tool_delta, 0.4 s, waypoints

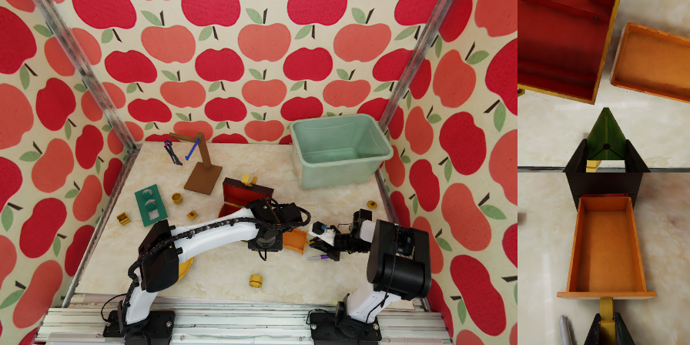R 181 854 332, -75 63 21, 29 2 96, 14. L 11 785 303, 0 99 15, 100 1 -4, 33. Camera 885, -1 79 61, 100 1 0

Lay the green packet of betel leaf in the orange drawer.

R500500500500500500486 L551559530491505527467
